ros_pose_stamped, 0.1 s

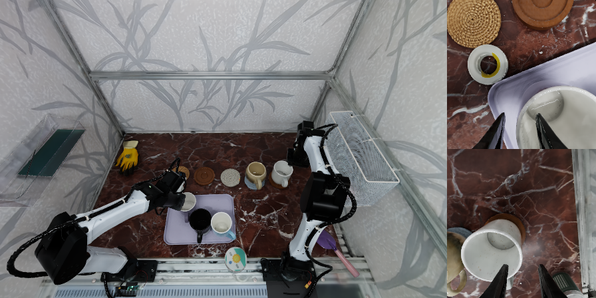R 399 -389 141, 17 -8 -98, -25 -97 4, 38. L 257 143 80, 38 -11 -92, -34 -94 -2, 38. Camera -117 -56 883, 64 0 -77, 0 -100 0
right_pose: {position: {x: 0.3986, y: -0.3888, z: 0.1410}, orientation: {x: 0.988, y: -0.122, z: 0.090, w: 0.030}}
right_gripper: {position: 0.0378}
left_pose: {position: {x: 0.2574, y: 0.1434, z: 0.0803}, orientation: {x: 0.965, y: -0.169, z: 0.200, w: 0.024}}
left_gripper: {position: 0.0376}

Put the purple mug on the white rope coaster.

right_gripper: {position: 0.0381}
left_pose: {position: {x: 0.2619, y: 0.1421, z: 0.0742}, orientation: {x: 0.965, y: -0.174, z: 0.196, w: 0.023}}
left_gripper: {position: 0.0368}
